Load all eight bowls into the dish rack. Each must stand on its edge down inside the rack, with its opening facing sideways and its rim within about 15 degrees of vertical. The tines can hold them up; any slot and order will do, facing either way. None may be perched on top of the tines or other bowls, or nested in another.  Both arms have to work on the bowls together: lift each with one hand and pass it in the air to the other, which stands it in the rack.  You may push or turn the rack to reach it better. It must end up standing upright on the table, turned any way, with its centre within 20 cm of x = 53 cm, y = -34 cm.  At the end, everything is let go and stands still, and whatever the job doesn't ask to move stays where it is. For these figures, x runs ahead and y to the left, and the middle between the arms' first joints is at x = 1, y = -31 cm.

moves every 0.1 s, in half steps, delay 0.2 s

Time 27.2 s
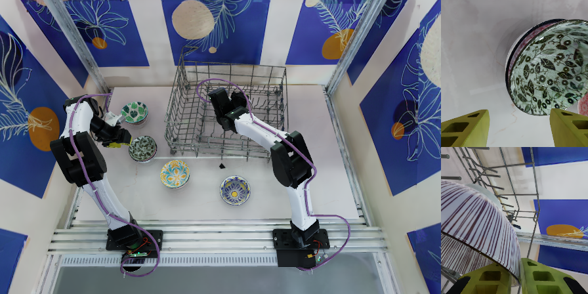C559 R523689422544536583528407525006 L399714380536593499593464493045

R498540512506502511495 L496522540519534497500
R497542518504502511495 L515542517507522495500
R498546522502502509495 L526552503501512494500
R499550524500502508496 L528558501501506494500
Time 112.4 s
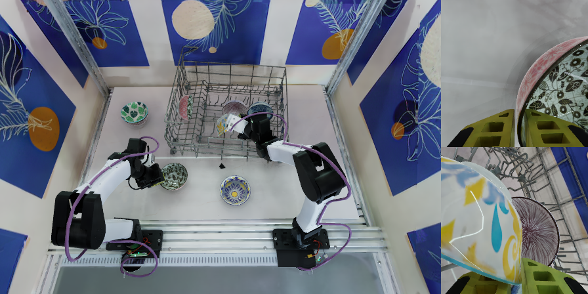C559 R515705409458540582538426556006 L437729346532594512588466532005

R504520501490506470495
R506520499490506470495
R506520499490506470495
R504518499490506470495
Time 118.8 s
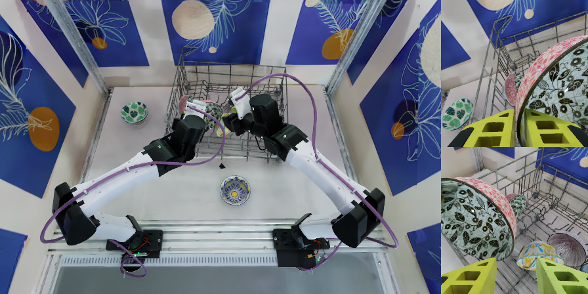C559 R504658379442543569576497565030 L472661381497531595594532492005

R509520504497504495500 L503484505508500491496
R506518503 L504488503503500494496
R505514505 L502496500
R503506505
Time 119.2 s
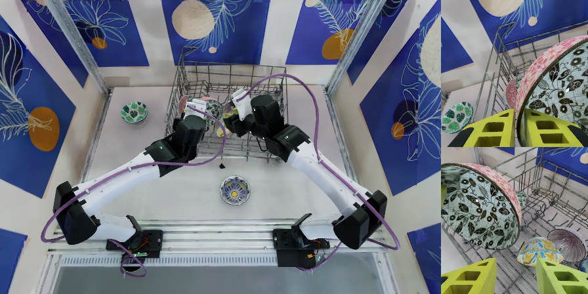C559 R505659378443545569576498565030 L473659381497527596595529495005

R501500504
hold
hold
hold
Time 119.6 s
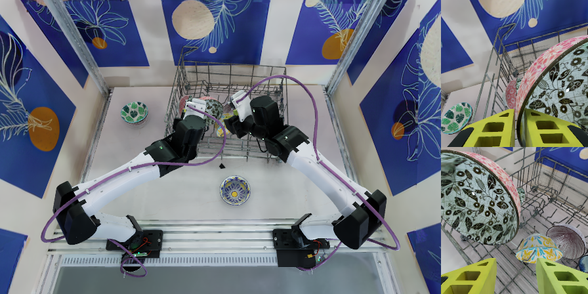C559 R506661378444546569577497564030 L473659381497527596596529495005

R483500525502502502511
R464500550502504502511
R452504562502502502505
R447498565504502503500
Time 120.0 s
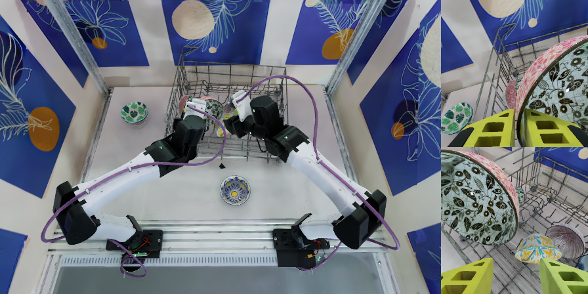C559 R505661379445546569577497564038 L473659381497527596596529495005

R458482547505500505500
R469468535509500508500 L502496500
R477464522509500508500 L502496500
R481470515509500508500 L502496500
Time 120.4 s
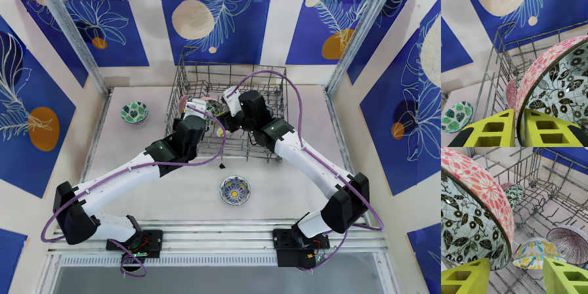C559 R500666386447550568578497563040 L473659381497528596595529495005

R481476515507500505500
R483478513505498505500
R483478513505498505500
R483480513505498505500
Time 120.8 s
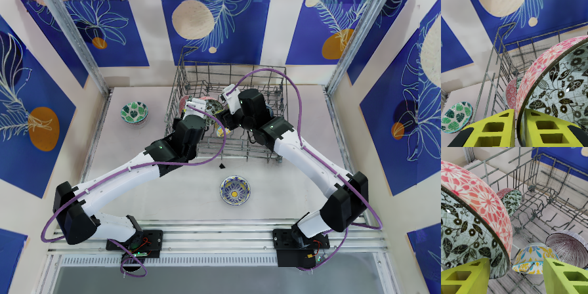C559 R500665387447548569578497562040 L473659381497528596596529495005

R484484509505498505500
R491490506
R494494501
R496494499
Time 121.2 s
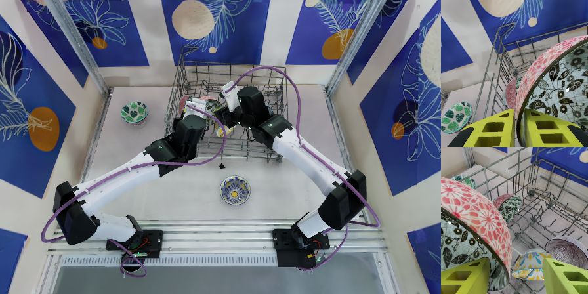C559 R499663389446546570578497562040 L473659381497528596596529495005

R496496499
hold
hold
hold
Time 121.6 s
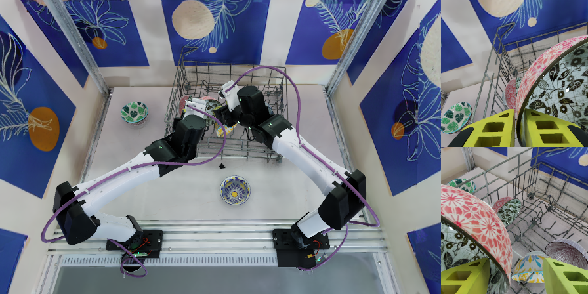C559 R498662389446545571578497562040 L473659381497528596596529495005

hold
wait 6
R498502498498500500460
R500502498498500500460
R500502500498500498484
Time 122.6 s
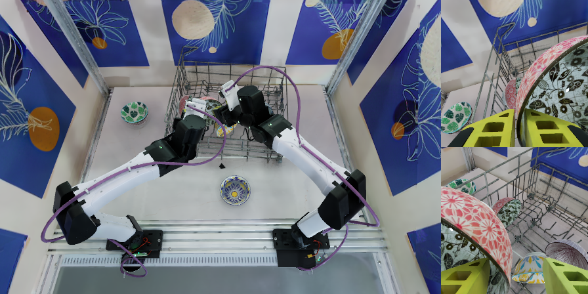C559 R498662389445545571578497562029 L473659381497528596596529495005

R506496501500500502495
R506496501500500502496
R504496501500500502496
R504496501
R504496501
R504496501
R504496501
R504496501
R504496501
R504496501
R504496501
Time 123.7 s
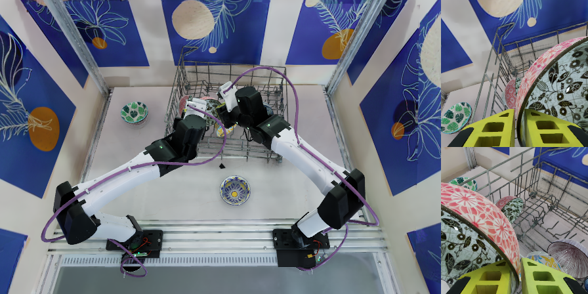C559 R497662389445546570578497563006 L473659381497528596596529494005

R502496500
R502496498
R502496500
R502496500
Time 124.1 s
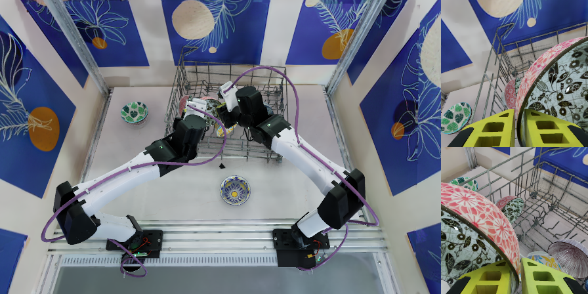C559 R497663389445546570578497563006 L473659381497528596596529494005

R502496498
R502496498 L498502500500500500540
L498502500500500500540
R498496498 L498504500500500502528
R491488496 L498508498
R491488496506498501496 L496510497
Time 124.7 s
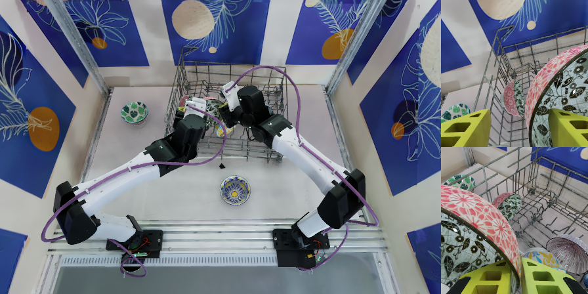C559 R499664389446548570579498562006 L474658382498526596596527495044

R492486499506498501496 L496510497
R492488499506498501496 L496508497
R492488499506498501496 L496510497
R476494518508490500496 L490512468495498507500
R462502540511484498496 L484514436490496510500
R454518569516470493496 L473518436481498504500
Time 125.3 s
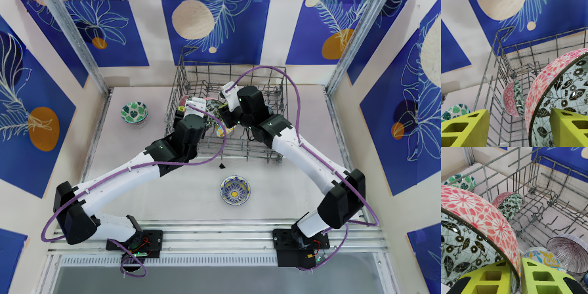C559 R499664389446548569578498562005 L473658381498526596596527495045

R454542593517458485496 L464520452472498499500
R475562601518452481496 L435534502461488489500
R493564602522450480496 L418540537451480479500
R495552580528446483496 L399548570447468466500
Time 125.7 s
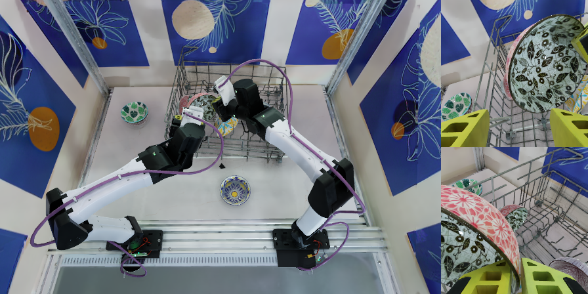C559 R492665398439545565570492571005 L471659373499534594596527492045

R486538563531442486496 L402562585445464459500
R476530542532440490496 L414590589443464455500
R470528531534438492496 L422604587442464452500
R466532518534440494496 L428608580447464447500
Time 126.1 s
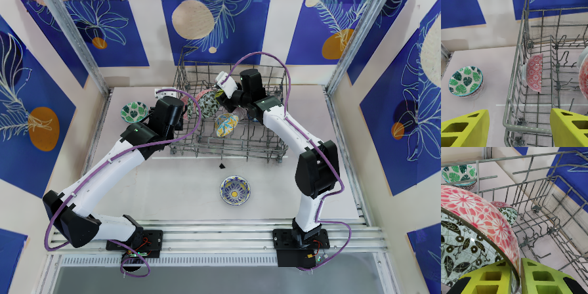C559 R494672412430544556552478582005 L451662386487552584599510509045

R465536514534442494496 L428604578452462444500
R458538504533444496496 L426608569456460441500
R455536500535444498496 L424610567459458439500
R449534490535444500496 L422614556459456439500
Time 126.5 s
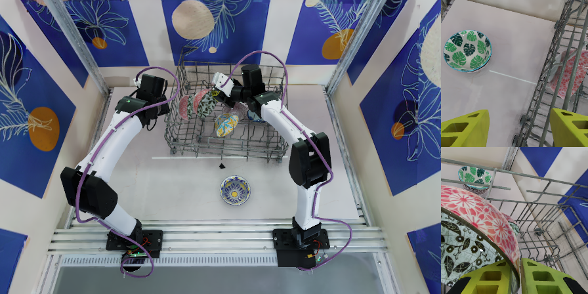C559 R489673416418537544529461587005 L434676401484574566594492532045

R442534483535446500496 L421616552461456440500
R434536473534446502496 L419618540463454438500
R425538465532448502496 L417620529463454438500
R411542455530450504496 L415614517466454441500
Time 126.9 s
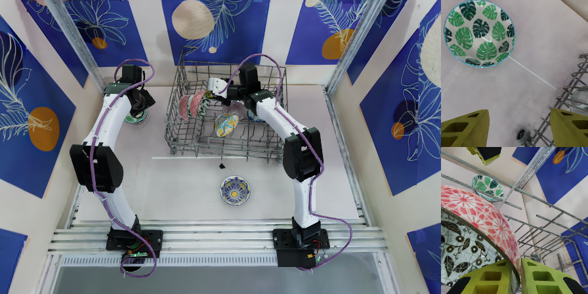C559 R481673416409529530508442581005 L415694413492588548575474561045

R406544450526452505496 L413608510470454443500
R427556458514464503496 L423590500474460452500
R449568468506474501496 L434572496477466459500
R477578483496484497496 L459552492484476468500
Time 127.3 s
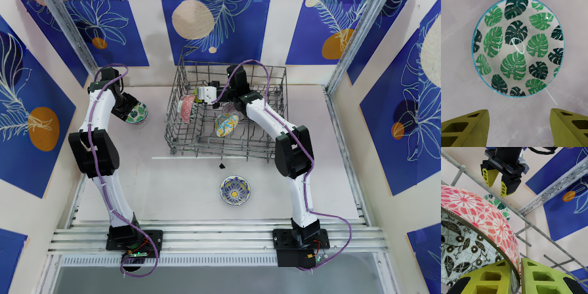C559 R469674411404523516495430571005 L399707417501593537553467579045

R493588493491490494496 L478540490486484475500
R499596494485492491496 L492534488488490479500
R500604492481492490496 L496534491487492483500
R501598492480492490496 L498534491487494485500
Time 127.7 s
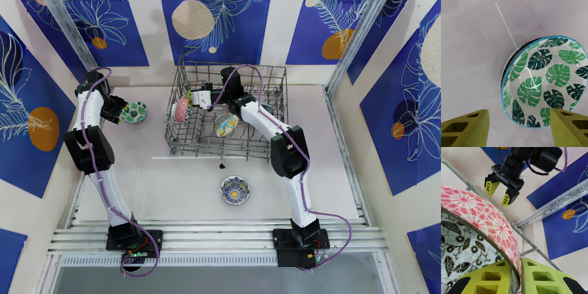C559 R464674408403519512493425565005 L389711417507593535538465586045

R501590492481492490496 L500536488486496487500
R501582492481494490496 L504534489486498487500
R501580492483494491496 L506534489488498488500
R501580492481494490496 L506534489488498490500
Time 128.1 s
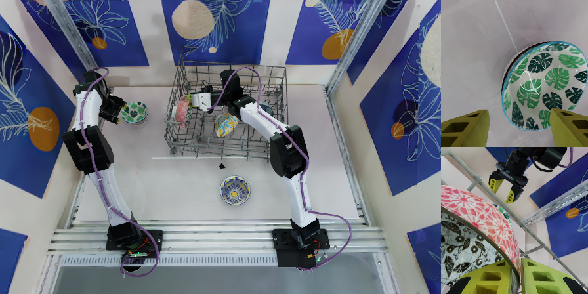C559 R464677408403520512492425566005 L388711417508593535535465587045

R501580492481494490496 L504534489488498490500
R501574492483494493496 L504530491490498490500
R503554494487496493496 L503518493493500493500
R503524494493498497496 L503504494
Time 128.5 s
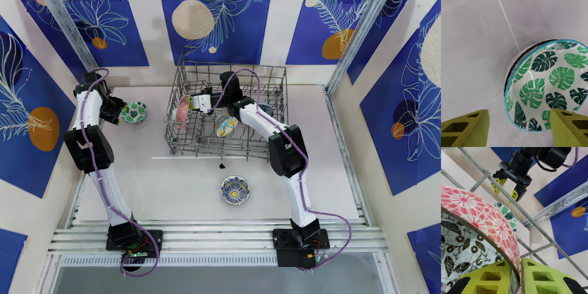C559 R464681408403522510490427568005 L388714417510594532534466588045

R504498499 L502494500
R504488499 L502494502
R504490499 L500494502
R502490498
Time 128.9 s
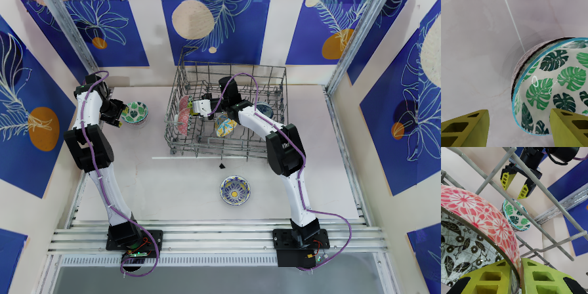C559 R464688407403524507488431571005 L389716416513594530533467589045

R502488498
R502488498
R502488500
R500488500
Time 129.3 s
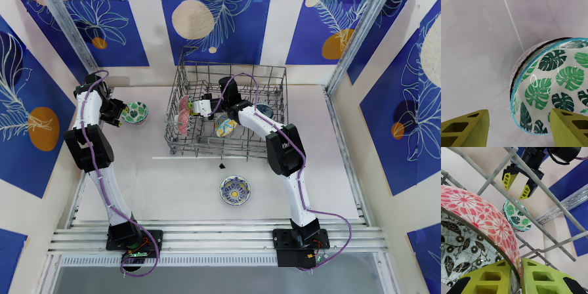C559 R464688407403525507487431571005 L389716416513594530533467589045

R500488500
R500488500
R494498501504504503496 L500502498503518505500
R488510500507508503496 L500506498507538507500
R485542495505508497496 L495512503507536507500
R480566490500508490496 L490520508509526506500
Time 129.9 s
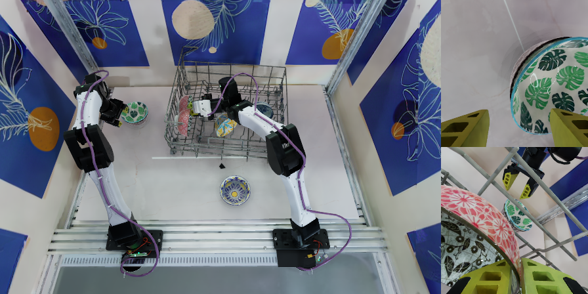C559 R464689407403525507487431572005 L389716416513594530536467587045

R472556487502504490496 L494534509504516503500
R468552486504502491496 L502548509500510500500
R473548491503502493496 L507548507498508500500
R480550496501502492496 L509552506496506499500
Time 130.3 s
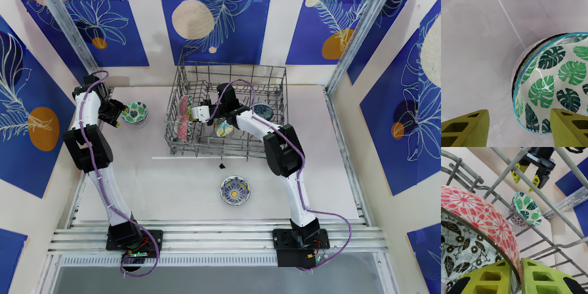C559 R462695405404528508486433573005 L388716416514594531546466582045

R487548502499504494496 L507544505
R491548504499504494496 L507536505
R491546502499504494496 L507528507
R491546502497504493496 L507528505
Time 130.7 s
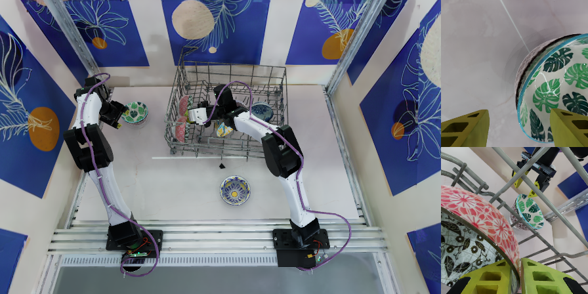C559 R460696403405529508485432571005 L388719416515594530546466582045

R491546502497502493496 L507528505
R489544502497502493496 L507528505
R492542500 L506524503
R494534501 L504516503
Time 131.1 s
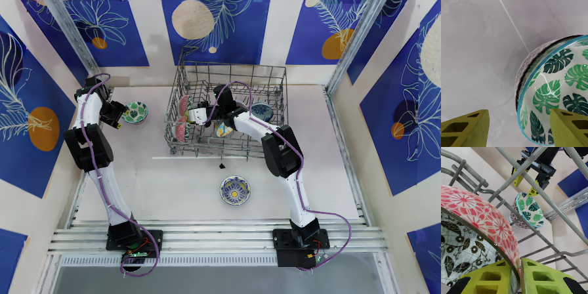C559 R460697404405530508485432571005 L388720416515594530547466582045

R496516501 L504506503
L504498503
R500496500 L504498501
R500496500 L504498499
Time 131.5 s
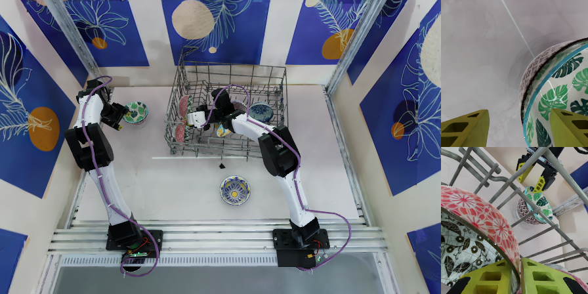C559 R459702403406533509483433573005 L388723417515594529547467582045

R500496500 L504498499
R500496500 L502496500
R500496500 L502496500
R500496500 L500496500
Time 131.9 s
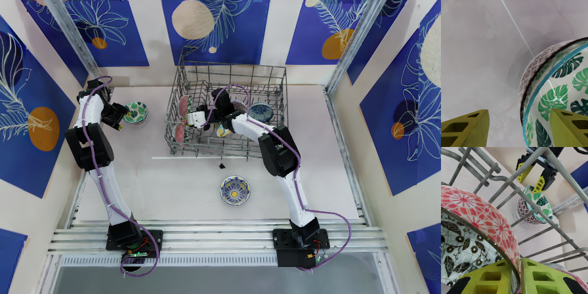C559 R459702404406533509483433573005 L388724417515594529548467581045

R500496500 L500496500
R500496500 L500496500
R500496500 L500496500
R492500500501502504496 L500496500502500500460
R485506501501504504496 L500496500502500500460
R482512497501504504496 L500496500502500500476
R483518495 L497498495498498502494
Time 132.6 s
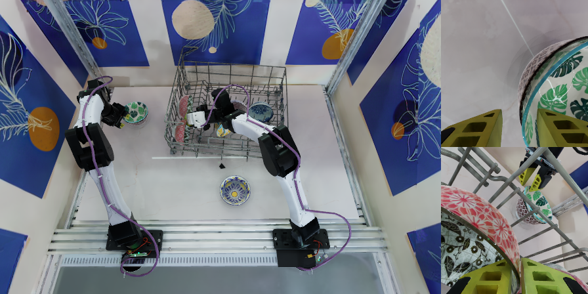C559 R459702404406532509484432572005 L388723417516594530548466581015

R485522493496504501496 L495498495498498502495
R490522498494504501496 L495498495498498502495
R494516501494504501496 L497498495
R494512501496504501496 L497498495
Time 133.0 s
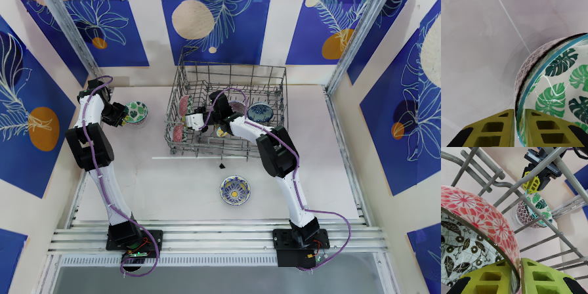C559 R457703402405531509485431571005 L389723417516594530548466581006

R494512501 L497498495
R494512501 L497498495
R494510501 L496498497
R494510501 L496498499
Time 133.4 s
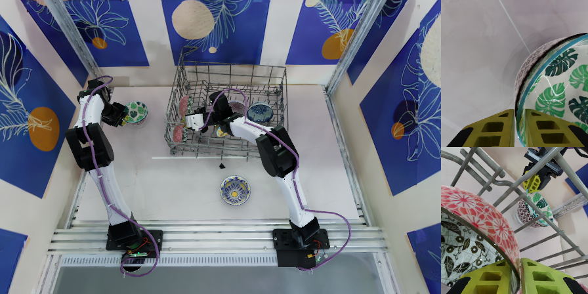C559 R457704402405531509485432572005 L389723417516594530548466581006

R494510501 L496498499
R494508501 L496498499
R494508501
R494508501
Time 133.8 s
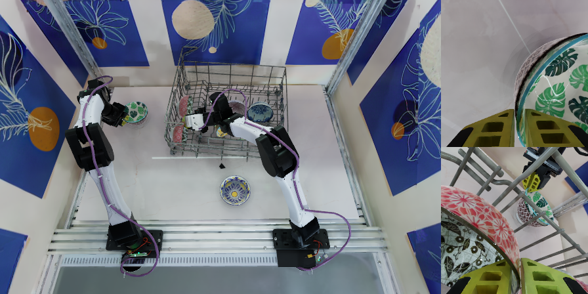C559 R457704402405530510486433573005 L389723417516594530548466581006

R494508501
R494508501
R494508501
R494508501
R494508501
R497502504500500500526 L503480486494500499495
R501496506500500500526 L509462473489500496495
R503498505500500500518 L509446475489500496495
R509500508 L508440479491500496496
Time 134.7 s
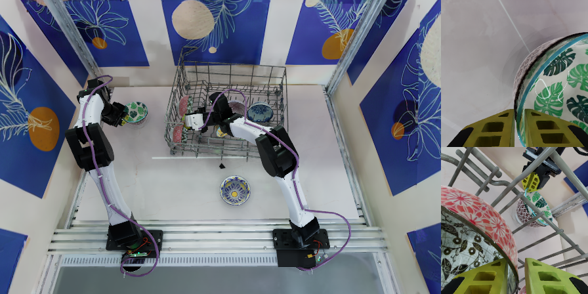C559 R456704402405529510487433573021 L389722417516594530548466581005

R517492507511502496500 L508442489
R523486506525502495500 L508448500
R532484504532502492500 L511462498497504493497
R539478499536504491500 L512474492493504495497
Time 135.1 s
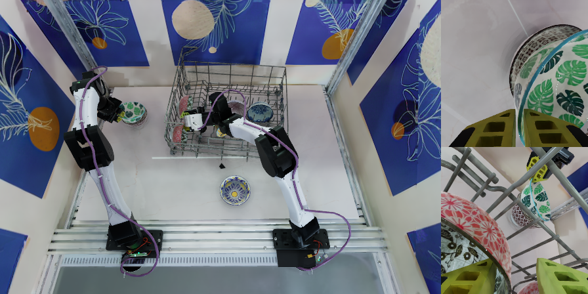C559 R456703403405528511488430571030 L388711414514596526548471583004

R542456496538504493500 L525444497504512503497
R542448492538502495500 L535406507516518513497
R541456487526500493500 L559370513530530522497
R541466487512500490500 L580342517539538530497
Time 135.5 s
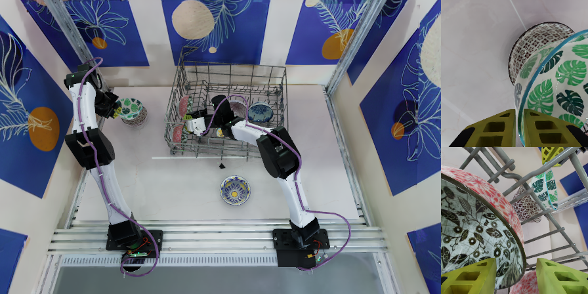C559 R459704402405529515486423562030 L388703412512596524548473583004

R542460492506502491500 L598328508547544533497
R544450494501502492500 L599306503554546539497
R549440497494506491500 L600296497561546542497
R553432500486510489500 L598296500567546543497
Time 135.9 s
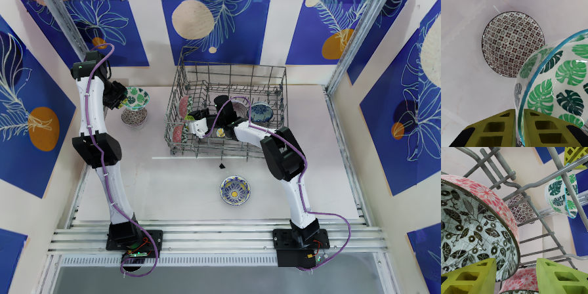C559 R461701400406529516485419557030 L400686413503594533566473570004

R562428504476520487500 L601312503571546546497
R570420507468528488500 L604324512573548546497
R572414506461536489500 L607346514573546544497
R575410504458540488500 L608352521576544541497
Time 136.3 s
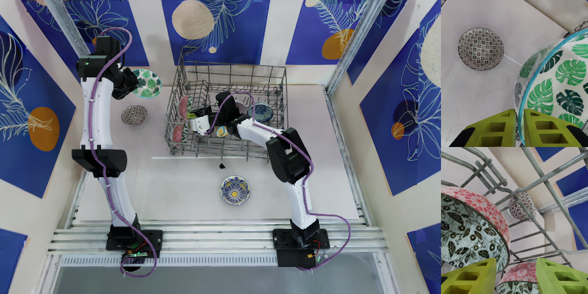C559 R464696399407533517484423562030 L418661408496585553586476545004

R576416498455544489500 L600374519573538534497
R578424495453546489500 L594380522572534530497
R584436487451548489500 L583392522571528524497
R587442484451548489500 L579398521571524522497
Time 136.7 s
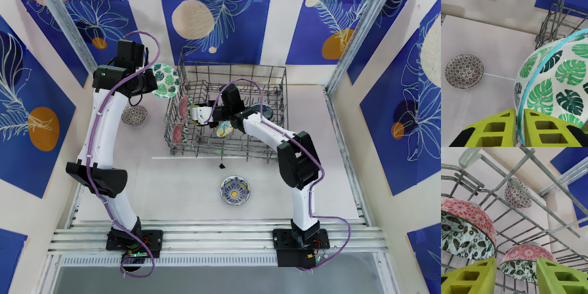C559 R470687399412540526493436577030 L437651404496572569598489518004

R589444480451550489500 L576408517570522517497
R592444477453552489500 L575410514569520513497
R595444471455552489500 L571412510568518509497
R598446466455554489500 L568416507566516506497
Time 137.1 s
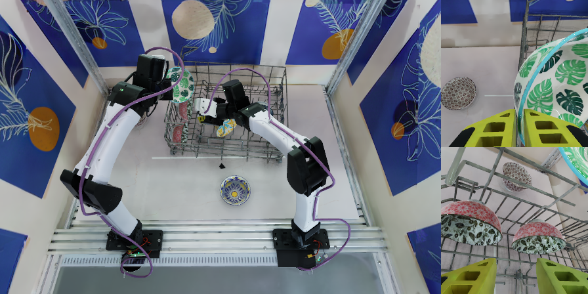C559 R477682397420550533509455589030 L449652401498561579600503500004

R603446461457554490500 L564422498566514504497
R604448455459554490500 L560426493564514504497
R608450447461554491500 L554428484563512502497
R610448444463554491500 L551426479564510498497
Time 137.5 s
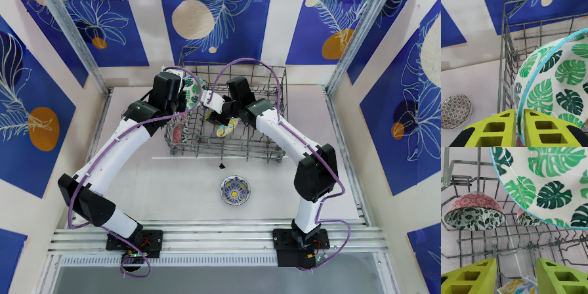C559 R487676393432561541532475591030 L461657397501549587598518489004

R607446443469550492500 L546430470562510495497
R602444444473546493500 L542434461558510495497
R594448447479540494500 L537436456554510492497
R585452449483534493500 L531436453551510489497
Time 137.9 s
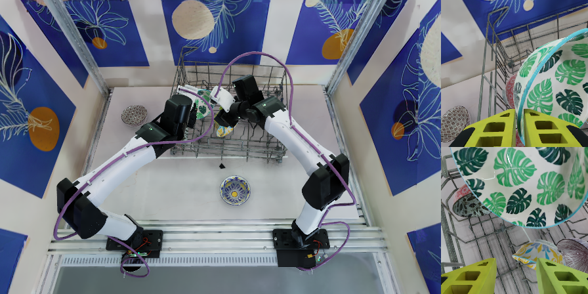C559 R496672388441567545550487586030 L468663391504540591594529483004

R573460457489526494500 L526430460544508484497
R564462463493518495500 L520426469538506481497
R555464468495514495500 L516422481535504476497
R550466471497510495500 L511424486531504475497
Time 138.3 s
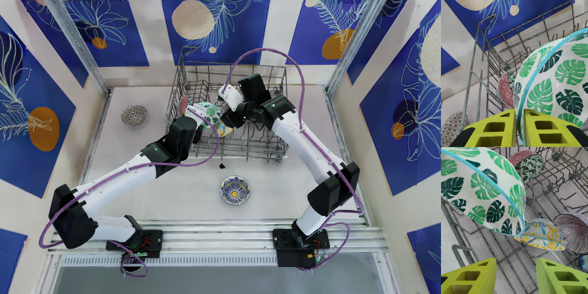C559 R503668384448571548562493578030 L472667383508533594590539479004

R546466474499508496500 L507428493529502475497
R543466476501506496500 L509426498527502475497
R541466475501504496500 L508428501527502475497
R539466477501504496500 L508428501525502476497
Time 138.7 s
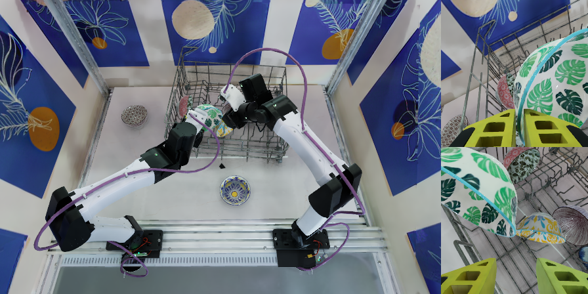C559 R504667383450572548564494577030 L473667380509530595589540479004

R539466477 L508430501525502476497
R536470480 L508430501525502476497
R527486485 L508432501523502476497
R514506488497500493500 L507442503521502477497
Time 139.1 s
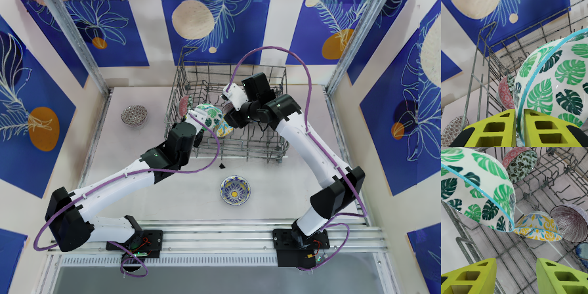C559 R507664382450571549565494576030 L473666380510528596590539479004

R505518495495498493500 L509454506516500481497
R500518500497498495500 L509468506513500486497
R498514502 L507478503508500489497
R495510503 L506484503505500493497
